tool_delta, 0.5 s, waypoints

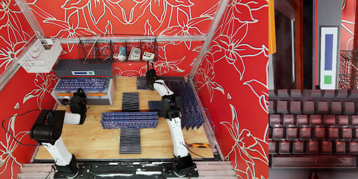R 136 839 742, 3 83 56, 100 -3 -2, 0. L -396 704 595, -32 3 95, 0 -100 3, 2. Camera 873, -1 76 64, 100 2 0

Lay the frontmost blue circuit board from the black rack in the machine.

R514498506500504500500 L499471497506499502498
